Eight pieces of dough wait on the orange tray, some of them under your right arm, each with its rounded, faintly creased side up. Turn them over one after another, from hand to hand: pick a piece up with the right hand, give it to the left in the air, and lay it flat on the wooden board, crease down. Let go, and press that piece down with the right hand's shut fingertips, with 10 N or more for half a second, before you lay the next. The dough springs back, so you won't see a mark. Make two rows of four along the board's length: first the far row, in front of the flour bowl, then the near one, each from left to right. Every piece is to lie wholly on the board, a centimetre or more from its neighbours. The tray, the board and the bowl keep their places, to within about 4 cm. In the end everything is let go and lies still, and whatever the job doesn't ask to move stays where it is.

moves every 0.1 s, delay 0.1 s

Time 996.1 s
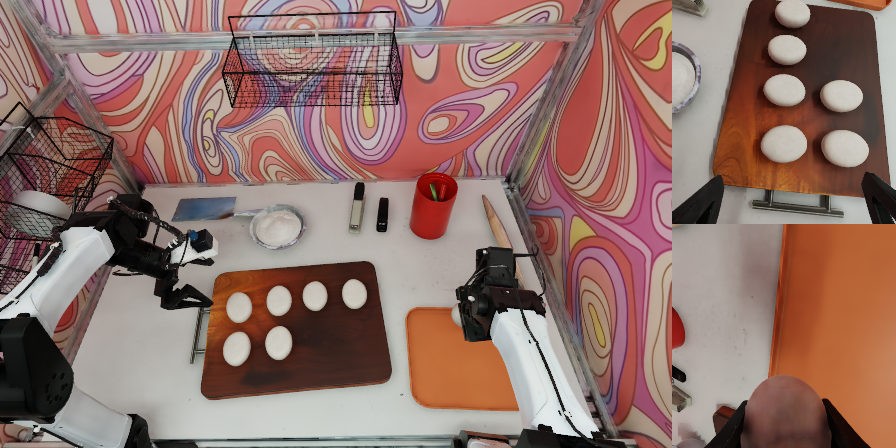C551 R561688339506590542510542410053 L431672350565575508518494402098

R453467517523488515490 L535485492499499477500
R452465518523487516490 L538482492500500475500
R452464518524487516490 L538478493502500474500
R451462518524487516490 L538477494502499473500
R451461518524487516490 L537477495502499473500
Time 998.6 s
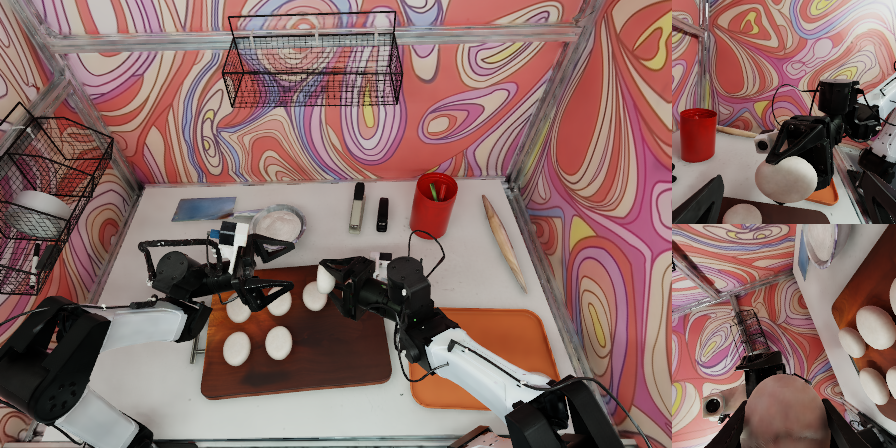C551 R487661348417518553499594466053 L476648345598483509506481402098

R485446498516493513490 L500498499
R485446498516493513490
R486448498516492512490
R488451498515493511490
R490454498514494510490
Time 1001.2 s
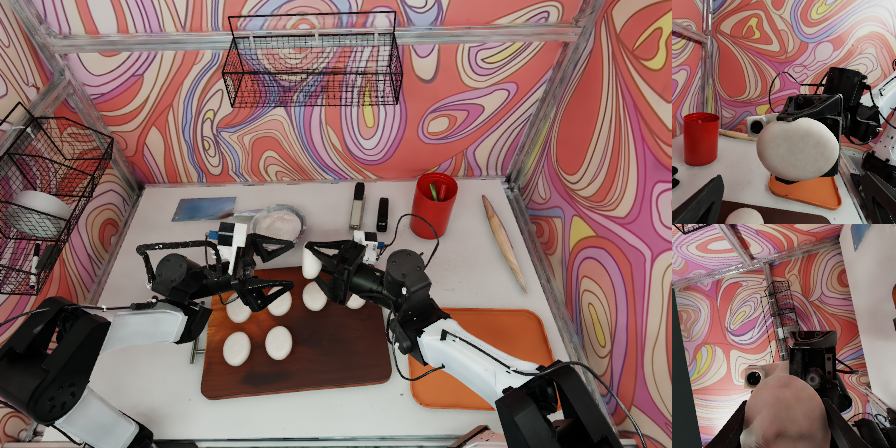C551 R482645347411496545487597481053 L476647345598482511507482402098

R500502500 L526491500
R500502500 L529487505
R501503500 L523487509501497499500
R500502500 L518493511500496499500
R500502500 L510498511499496500500
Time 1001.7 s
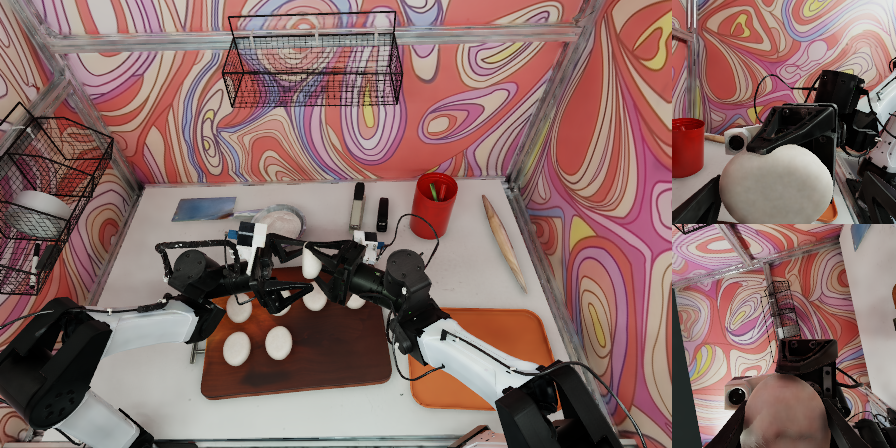C551 R482645347411496545487597481053 L486644342598482508504482402098

R501502500 L506500511500497500500
R501502500 L503501510500498500460
R500502500 L503500509500498500460
R501503502 L502500507500499500460
R502503503 L503500504501501500460
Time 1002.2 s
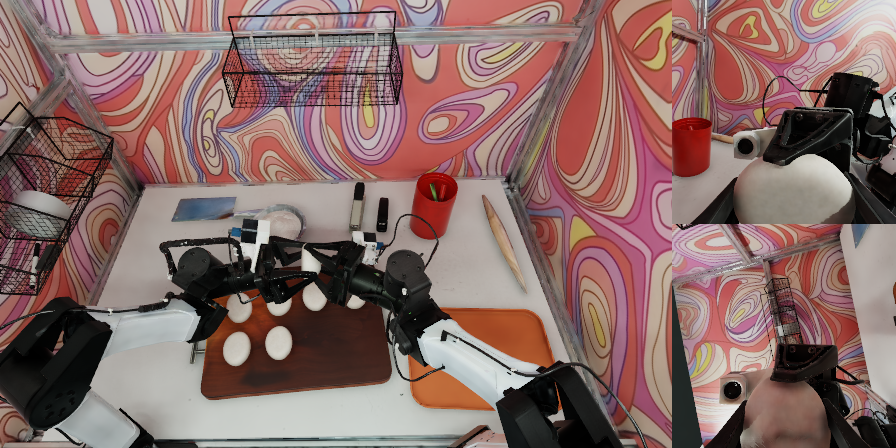C551 R481645347410496544487597481053 L486645344598482512508481402069

R502503503 L502500503501501500460
R501503502 L501500502501501500460
R507503497500500498532 L499501501501499503490
R514504492500500496532 L498502501502498505490
R522505488500499489526 L497507500502497512490
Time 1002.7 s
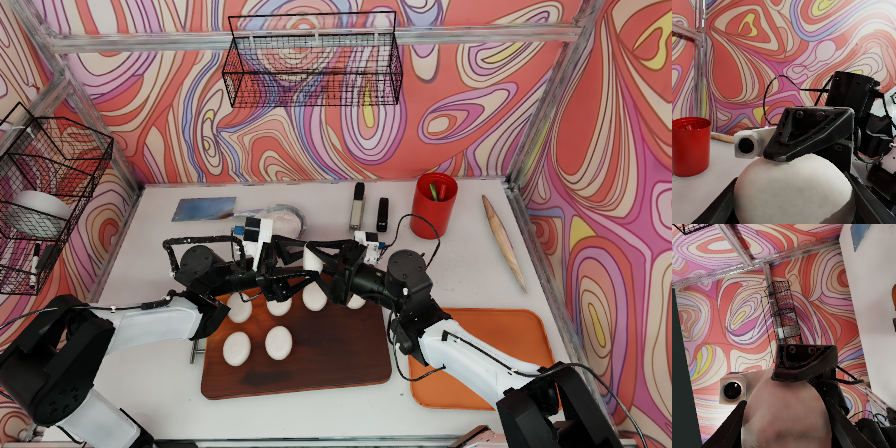C551 R483645347411497545487597481070 L487646345598484511508481402068

R525508485500497482500 L495504497504496517490
R525510484500495477500 L494510494504495521490
R523512483499493475500 L494520494504495524490
R522517483497492473500 L495533494502494526490
R523523481495491473500 L495540493500494527490
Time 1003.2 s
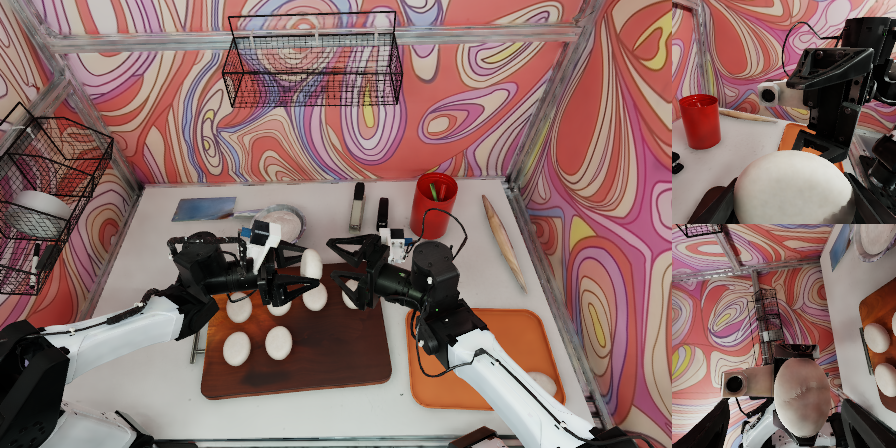C551 R495644344413514548508599486083 L487651342599509514515486402068

R523526479493491472460 L495540491500495527490
R524525477493491473460 L494535491501496526490
R524524475492490474460 L494531492502496525490
R526523475492490474460 L494530492502497525490
R526523476492490474466 L494529492502497525490
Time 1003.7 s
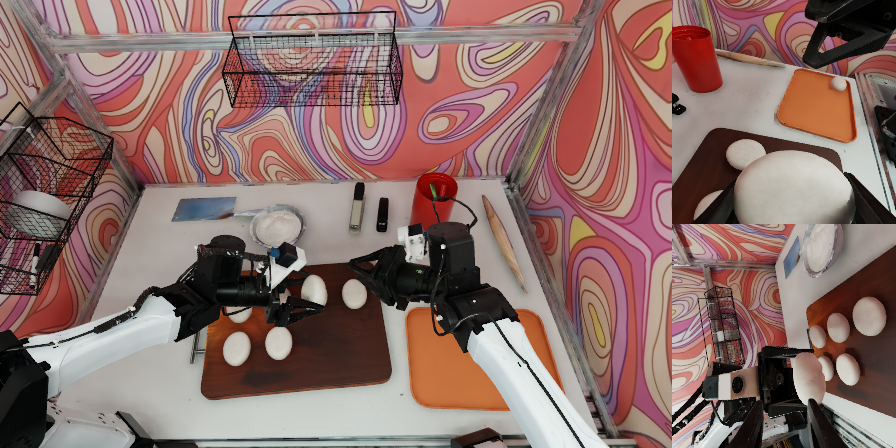C551 R504648341420540544537592485023 L486667338591539516522488403068

R526526478491490474489 L494530493502498525490
R527529479490490474500 L495533495501498525490
R527529479489490474500 L494537496499498526490
R527528479489490475500 L494538496498499526490
R527526480489490475500 L494536496498500526490
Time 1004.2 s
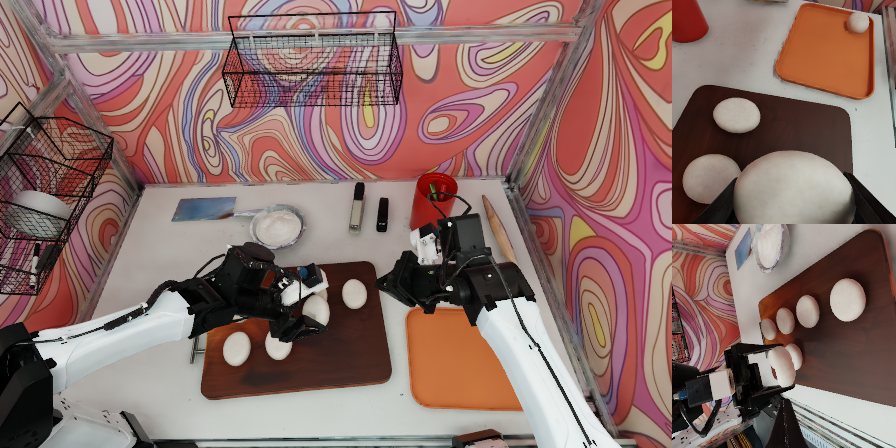C551 R515655336435568534568572485000 L486681334571569514524495403068

R527527480489490475500 L494535496499501526490
R526527482489490475500 L493535496498501526490
R525528483489490476500 L492535497498502526490
R524528484489490476500 L491535497498503526490
R521529485489489476500 L491532498498503522490
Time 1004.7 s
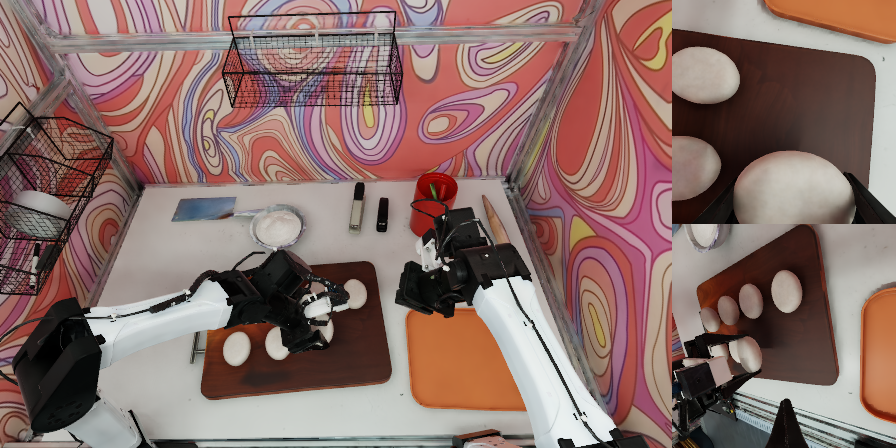C551 R525665333457587523587547487000 L486695332546588508521498402068

R517527486490488476500 L490529498499502517490
R512520489491491483500 L490519499499501511490
R509518491492492485500 L493509500500500507490
R506517491492493486500 L496501501501499503490
R503518490491493487500 L499498502
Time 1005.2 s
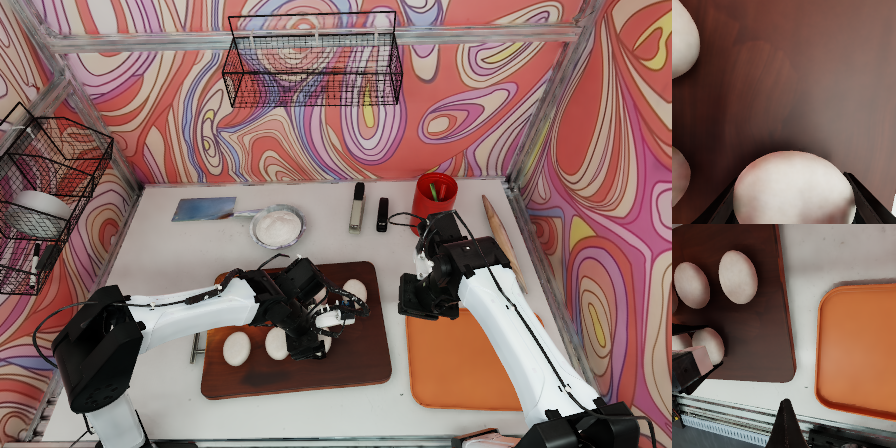C551 R529672332475596516596526495000 L484703331533594505518499402068

R503517490491494489500 L499499501
R503515490491495490500 L499499501
R502514490491496491500
R500514490491496491500
R500514490491496491500
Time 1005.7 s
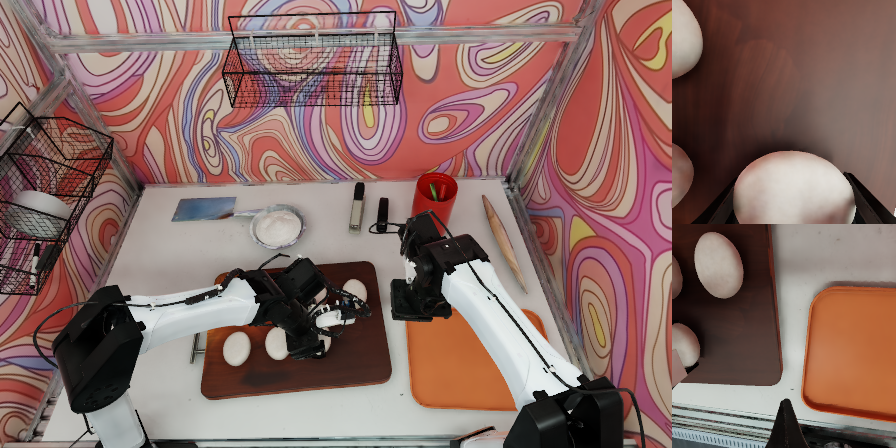C551 R529677332486598512599514501000 L484703331532595506519500402068

R500512490491497492500
R501509490492498495500
R502506490493499497500
R502504490493500498500
R502504490493500498500
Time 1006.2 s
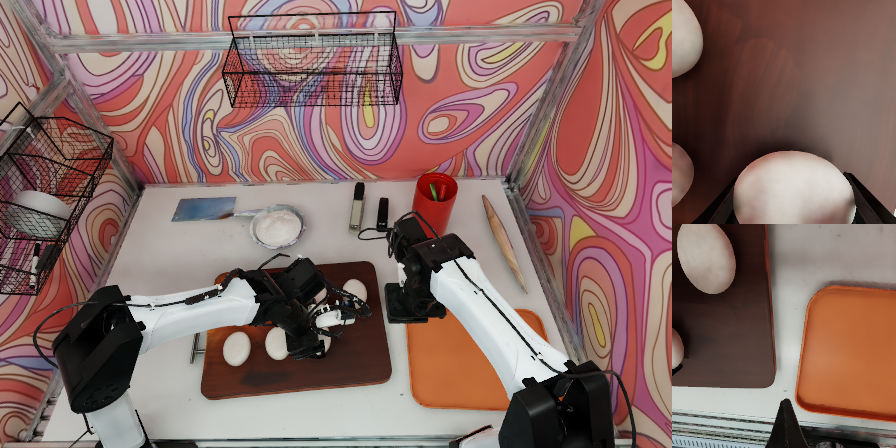C551 R528679332492599510600507504000 L484703331532595506519500402068

R501504490493500499500
R501503490493500499500
R500503491494500499500
R500501493496500500500
R499499496
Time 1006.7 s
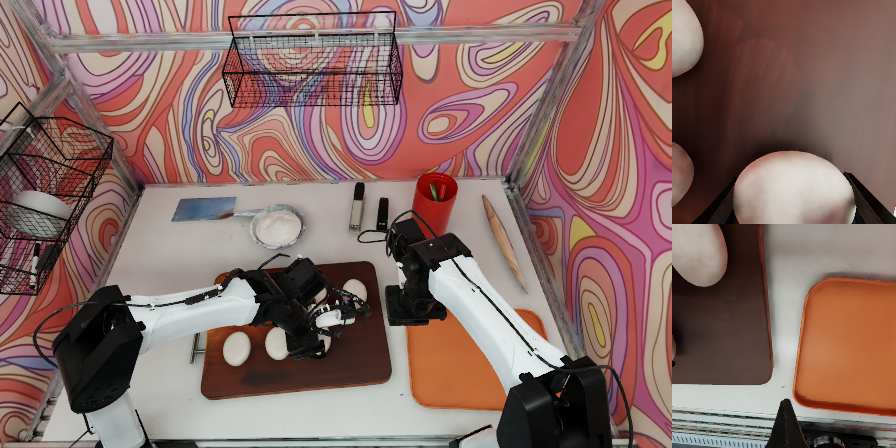C551 R529680330494600506600506504000 L484703331532595506519500402068

R499498499
R499498500
R499499501
hold
hold
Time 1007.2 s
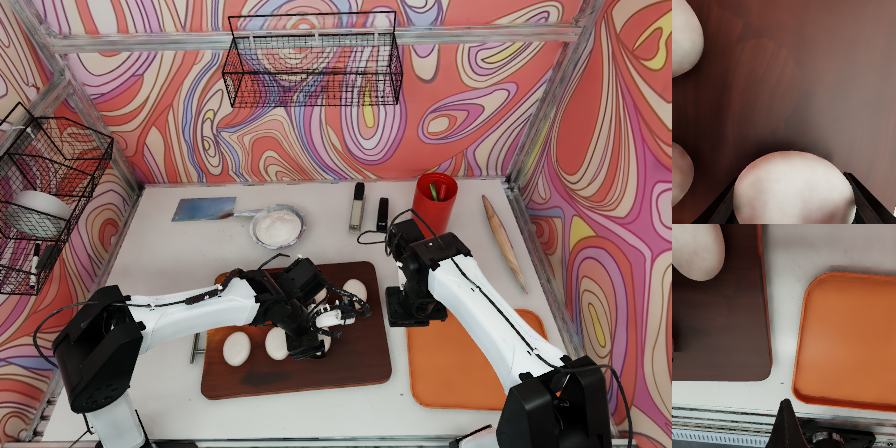C551 R529680330494600504600505504000 L484703331532595506519500402068

L500504500
L500510500
L500510500
L500510500
L498509499499501501532
L497508498499501501532
L495497497499501501526
L494487497
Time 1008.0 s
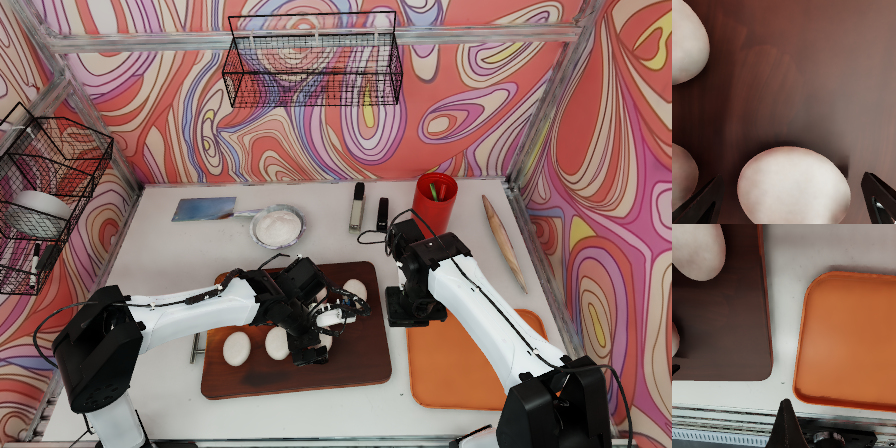C551 R529680330494600504600506504000 L485702332533594507519500402098

R492502501 L489474497499500499500
R485503501 L486463499499500496500
R474505502 L479459499499501488500
R468507504 L473462500498501483500
R475506506 L476477498497502486500
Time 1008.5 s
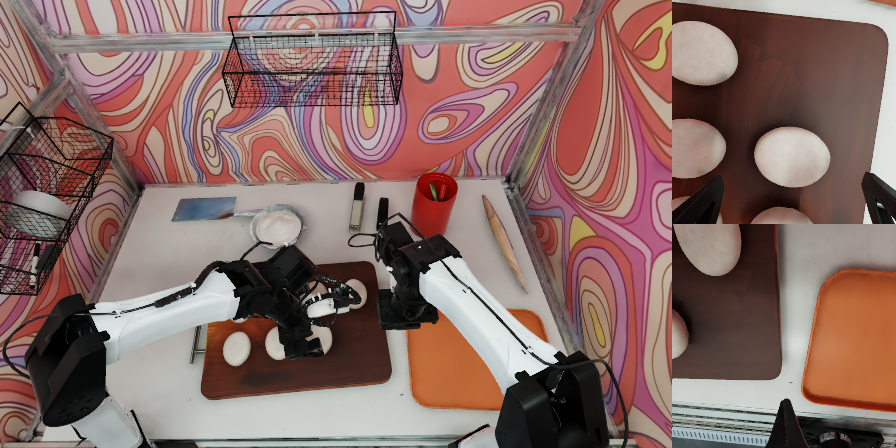C551 R522681328494600503600506506000 L480687333543590509521500402098

R474504507 L477483495497503484500
R471503508501503500500 L479483495497504480500
R476502506 L482490494497504484500
R474504506 L482480498499504480500
R472504505501503500500 L483476498500505477500
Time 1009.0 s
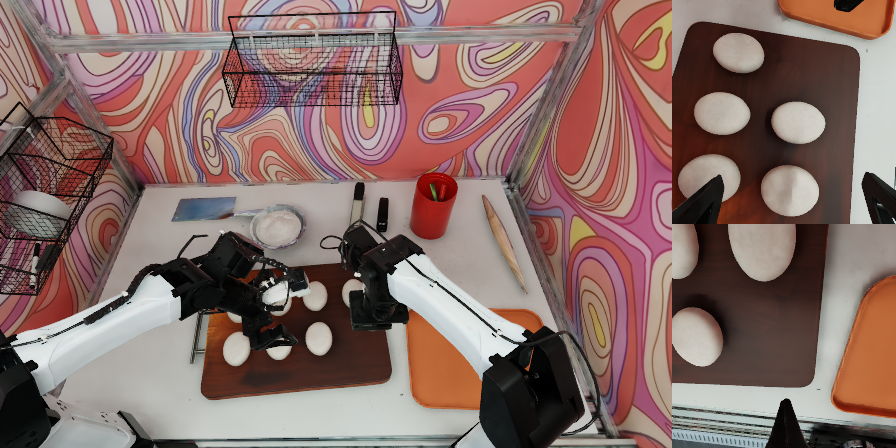C551 R511683329493600504600507506000 L471678333560579510522495403098

R477503505 L486485496499505482500
R474504505 L484481497500504480500
R472505506 L484477496500505477500
R477504506 L486485495499505482500
R475507504 L488483496500505482500
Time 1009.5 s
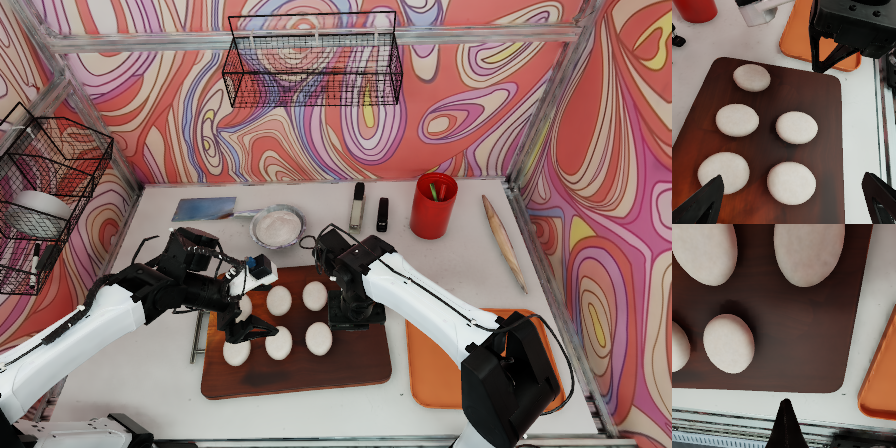C551 R501684330492600504600508506000 L463670334576564512523491403098

R473508506501502498500 L491483494500506483500
R467511507 L493490493499506487500
R465516506 L496495494500505491500
R474521507501502498500 L501502492500505495500
R481523508501503498500 L501505494499504497500
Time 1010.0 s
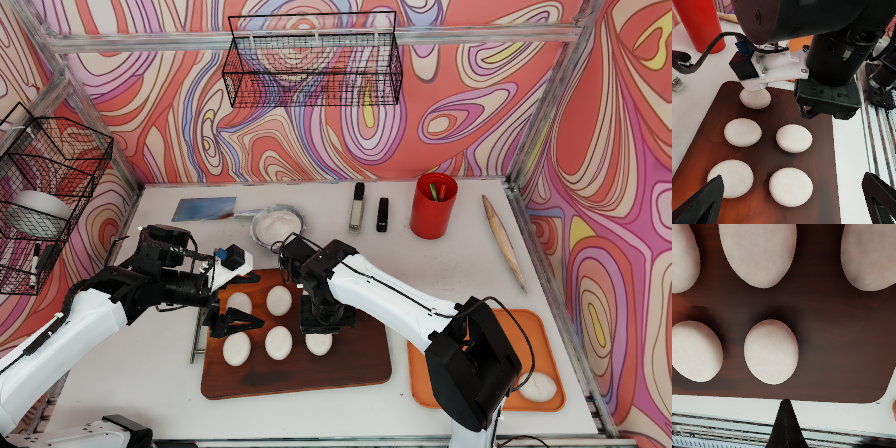C551 R488688330493600503600507506000 L460663334585552511519489402098

R490523508502503498500 L500506496499503497500
R494522508502502499500 L500506496499502498500
R498521506 L499505498
R502523503 L499503499
R503520502500500497500
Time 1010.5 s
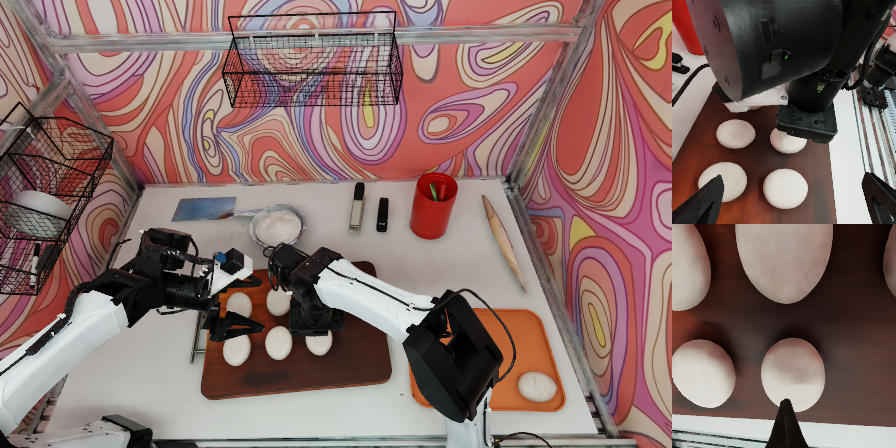C551 R483694331491600504600509504000 L460664333586551508516488402098

R503520502500500496500
R503518502501500497500
R504519500500500497500
R505517499500500496500
R504516500500500496500
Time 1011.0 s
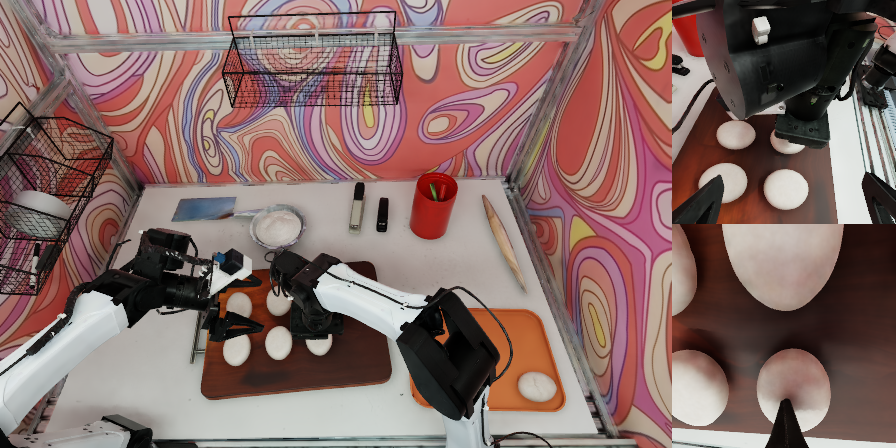C551 R483698332491600504600509504000 L460664333586550508516488402098

R504518500500500496500
R505521500500500496500
R505520500500500496500
R505519500500500496500
R505518500500500496500
